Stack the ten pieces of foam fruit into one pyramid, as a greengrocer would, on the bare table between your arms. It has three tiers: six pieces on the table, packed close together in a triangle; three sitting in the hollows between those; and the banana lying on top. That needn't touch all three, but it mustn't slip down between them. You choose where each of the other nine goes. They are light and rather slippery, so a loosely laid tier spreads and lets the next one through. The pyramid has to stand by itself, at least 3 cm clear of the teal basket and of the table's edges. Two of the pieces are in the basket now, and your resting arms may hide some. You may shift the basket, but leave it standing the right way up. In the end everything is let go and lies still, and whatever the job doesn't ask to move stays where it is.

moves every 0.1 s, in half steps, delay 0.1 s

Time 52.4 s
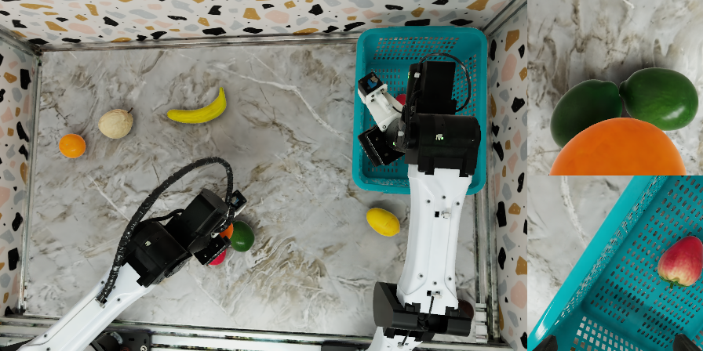C582 R537673285491597523588497548075 L448688238512599504566495425060

R579488556523544499500 L501502514509494500490
R579492567527542497500 L500504512508496502490
R572510568524540498500 L500504512508498502490
R565528564522538498500 L499504511508498502490
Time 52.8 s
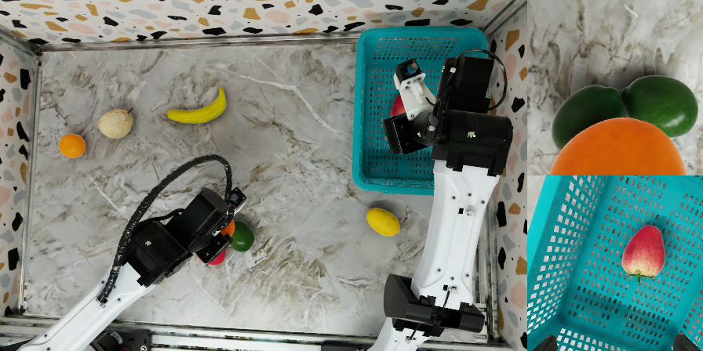C582 R547673289494596529595497531075 L449688239512599505568496427060

R545540550513534501500 L500504509506500501490
R529548539506528501500 L500502504
R519544531503524499500
R513528526504516497500
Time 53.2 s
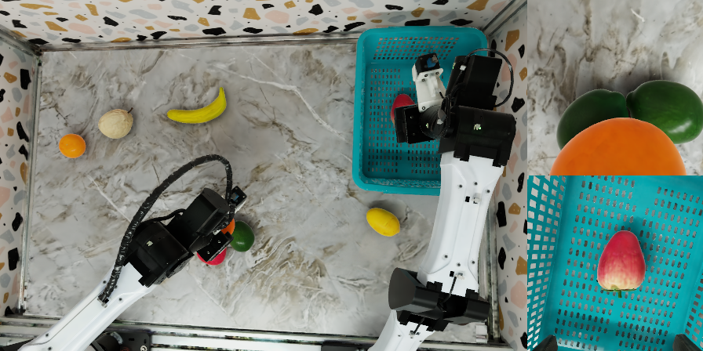C582 R554682294496595531599499513075 L449689240512599508569498427060

R512520520505514496500
R512516520505512496500
R512516520505510496500
R511512522506510494500
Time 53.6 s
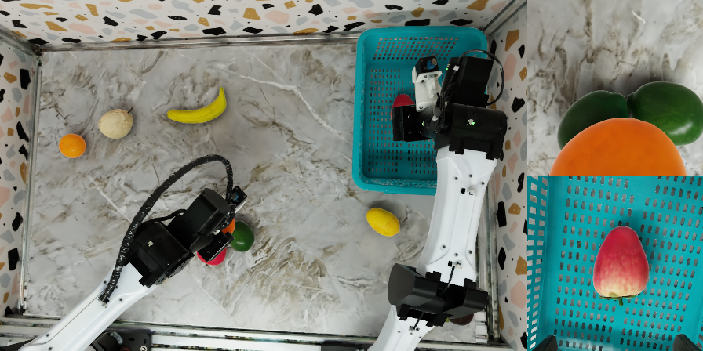C582 R554687294496596528600502507075 L449689240511599509569499427060

R511512522506508494500
R510512519506508494500
R510516519505508496500
R509516517505508496500
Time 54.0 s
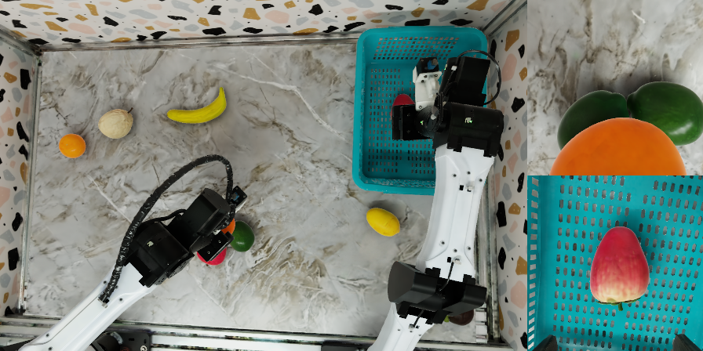C582 R554689295497596528600502504075 L449689240511599509569499427060

R510508519506506494500
R508504518506504494500
R510496519508502493500
R510492519508502493500
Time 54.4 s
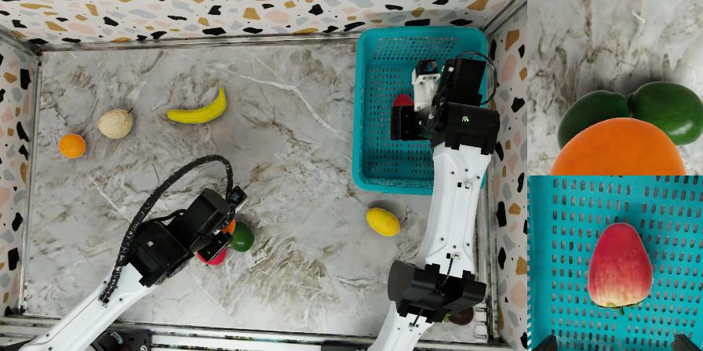C582 R554692294496597526600503502075 L449689240511599509569499427060

R510490519508502493500
R508492518508502493500
R508492518508502493500
R507492516507502495500
